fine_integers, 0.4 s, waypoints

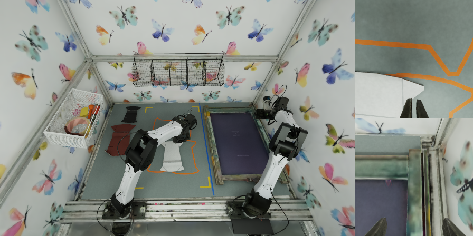R 560 -531 87, 67 1 -74, 1 -100 -1, 67. L 374 24 58, 28 2 -96, 19 -98 3, 7. Camera -112 48 870, 63 0 -78, -1 -100 0
56017,-53136,8744,-29234,-164,-11233,6654,37449,2370,5811,30874,3101,4443,732

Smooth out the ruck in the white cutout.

56006,-53131,8736,-29259,-157,-11219,6652,31538,4255,11323,30077,-2577,5269,1546
